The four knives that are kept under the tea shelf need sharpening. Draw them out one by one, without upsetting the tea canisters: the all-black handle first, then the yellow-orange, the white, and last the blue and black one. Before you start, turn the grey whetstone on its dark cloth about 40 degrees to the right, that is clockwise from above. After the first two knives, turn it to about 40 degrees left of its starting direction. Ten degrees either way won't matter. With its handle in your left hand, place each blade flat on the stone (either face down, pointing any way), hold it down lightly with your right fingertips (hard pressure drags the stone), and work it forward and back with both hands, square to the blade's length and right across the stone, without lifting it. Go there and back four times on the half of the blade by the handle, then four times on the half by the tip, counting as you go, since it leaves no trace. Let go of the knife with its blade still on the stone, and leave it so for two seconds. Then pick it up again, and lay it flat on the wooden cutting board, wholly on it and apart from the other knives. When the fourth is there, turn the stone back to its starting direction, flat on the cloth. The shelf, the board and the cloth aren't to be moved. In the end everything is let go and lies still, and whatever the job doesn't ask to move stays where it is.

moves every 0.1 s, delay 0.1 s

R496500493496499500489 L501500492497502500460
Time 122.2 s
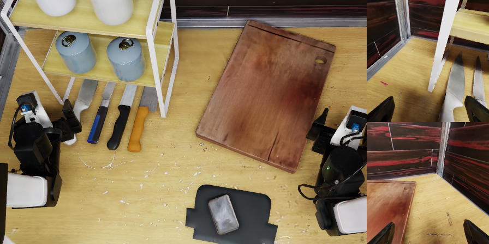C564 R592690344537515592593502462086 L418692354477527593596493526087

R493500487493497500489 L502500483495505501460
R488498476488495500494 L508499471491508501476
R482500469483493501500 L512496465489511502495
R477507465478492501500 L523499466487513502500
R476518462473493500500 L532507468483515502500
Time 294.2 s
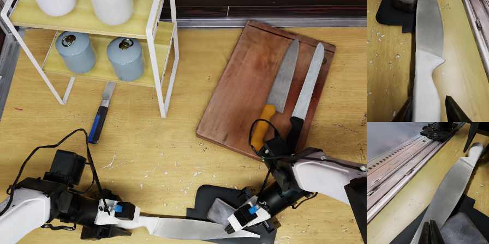C564 R520710283427552455449502586000 L466707284570571494490500400038

R491502543499520498500 L496497518501489498490
R493501540499518498500 L496497518501489498490
R492501542500519497500 L495497520501488498490
R491501544500520496500 L495497522501487498490
R492501542500519496500 L495497521502488498490
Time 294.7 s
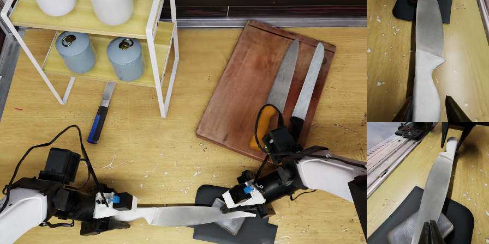C564 R518710296419551470467503594000 L464707289570571501502500400038

R499503515500507496500 L498498510502495499490
R506504489500496497500 L501498499502502499490
R508505482500492497500 L502499495502504499490
R511504469499487497500 L505499489502508499490
R513502460499483498500 L507498484502512498490
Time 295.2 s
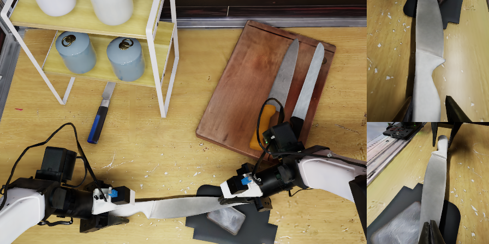C564 R518710299418551474471502596000 L464707290570571504507499400038

R512501465499485498500 L507498485502511498490
R512502460499482496500 L509498482501513498490
R512503455500478495500 L510498479501515498490
R510503463500482495500 L509498482501512498490
R503503490500495496500 L505498494501504498490
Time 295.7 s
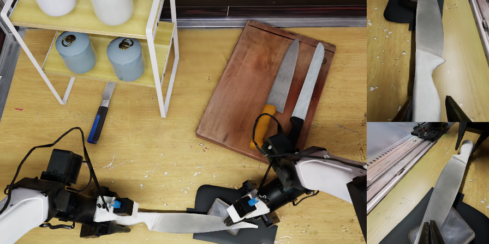C564 R520710286425551458452503588000 L465707285570571495493500400038

R497503515500507496500 L501497505501497498490
R495503519500509497500 L501497507501496498490
R495502525500511497500 L500497509501494498490
R496502527500512497500 L499497512501493498490
R496502528500512497500 L498497513501492498490
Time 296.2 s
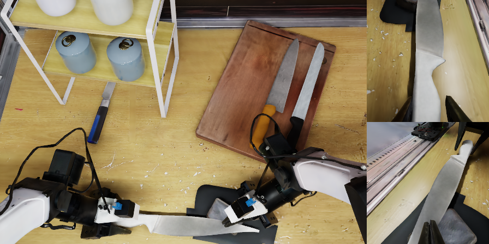C564 R519710289423551462457503590000 L465707286570571496495500400038

R496502525500511497500 L498497513501493498490
R497502522500510497500 L498497511502494498490
R498502519500509497500 L499497510502495498490
R499502514500506497500 L500497508502496498490
R499502512500506497500 L499498508502496499490
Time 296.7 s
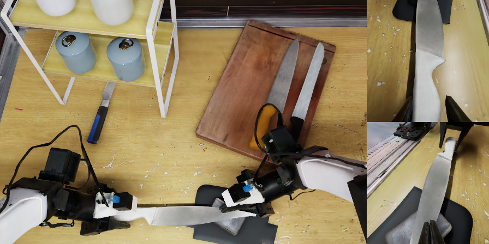C564 R518710295419551469466503594000 L465707288570571500501500400038

R499502511500505497500 L498499508502496499490
R499502513500506497500 L496499509502496500490
R500502513500506497500 L495500509502495500490
R500502510500505497500 L496500507501496500490
R501502508500504497500 L498500506501497500490
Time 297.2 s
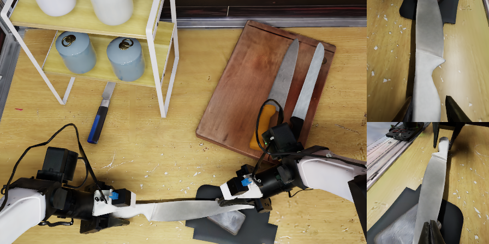C564 R517709299418550473471503596000 L464707290570571503505500400038

R501503505500503497500 L499500504
R502503504500502497500 L499500504
R502503503500502497500 L499500503
R502503503500502497500 L499500503
R502503503500501497500 L499500503
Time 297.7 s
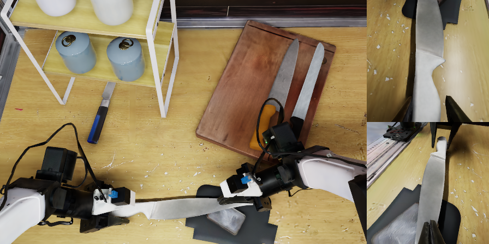C564 R517709299418550474473504596000 L464707290570571504506500400038

R502502502500501497500 L499500503
R501502502 L499500502
hold
hold
hold
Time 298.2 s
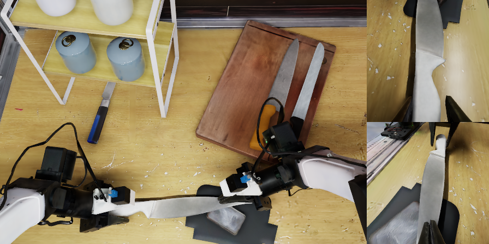C564 R517710300418552475474504596000 L463707291570571505507500400038

hold
hold
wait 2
R503490499500502498500
R505480499500504497500
R515470499501506496500 L501500498
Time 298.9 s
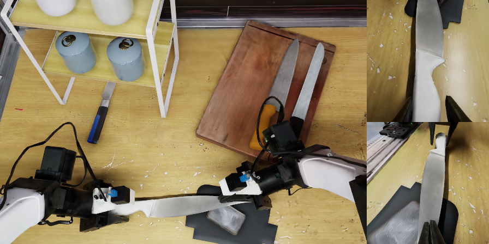C564 R518709300419554476475505597000 L463707292570571506507501400038

R523462500501507497500 L500502495500500499490
R527463500500508498500 L500503492499500498490
R531468498500507498500 L500506490499500497490
R534473495500506498500 L500507490500501497490
R535475495501505498500 L500508491500501497490
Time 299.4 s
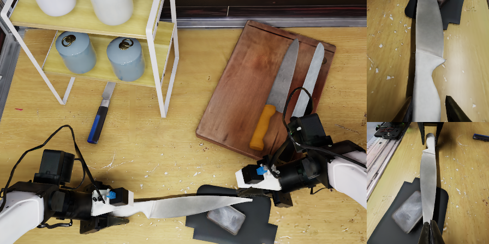C564 R529699302421560487488507599000 L464708290572569507508501400038

R535477495502504498500 L500507492501501497490
R531480495503502499500 L500506494
R527483494503501499500 L500506494
R521485494503500500500 L500505494
R514486495503499501500 L500505494500502499490
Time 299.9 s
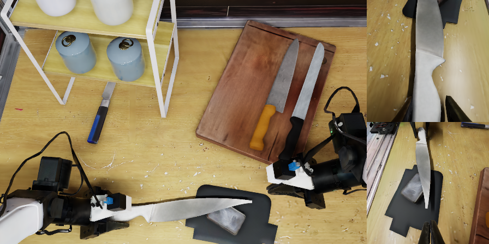C564 R545693301425566494499509600000 L463710289574566508509502400038

R511487497504499501500 L500504494
R509488498504499502500 L500504495
R508488499505500502500 L500504495
R506488500505500502500 L500504495
R505488500505499502500 L500504495
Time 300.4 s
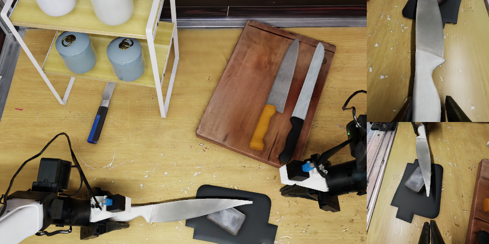C564 R551692300426567495502510600000 L463710288575566508508502400038

R505488501505499502500 L500502496
R506489501505500502500 L500501497
R503490501505499503500
R500491501505499503500
R497491501505498503500
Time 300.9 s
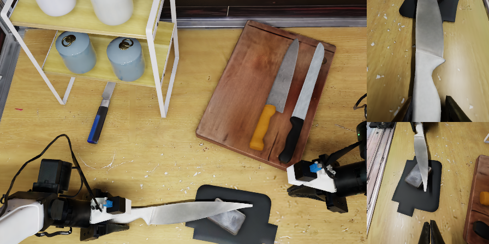C564 R554691299427568496503509600000 L463711288575566507508502400038

R497491502505499503500
R497490502504499504500
R497490502504499504500
R496491502504499504500
R496493502503499503500
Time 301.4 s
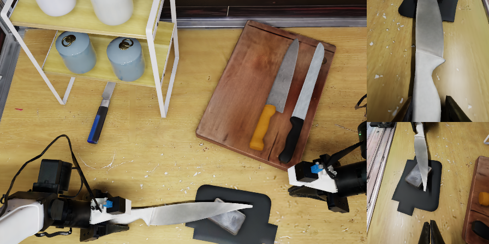C564 R554690300427568497502507600000 L463711287575566507508501400038

R496495501502500503500
R497497501
R498498501
hold
hold
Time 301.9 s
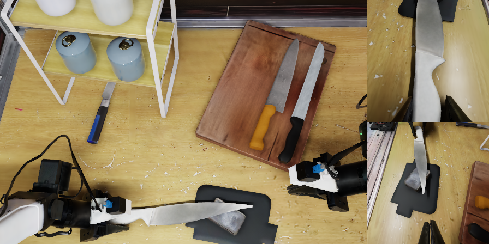C564 R553689300425566498502505600000 L463711287575566507508501400038

hold
hold
L500500501500500500526
L500500501500500500526
L500500501500500500524
hold
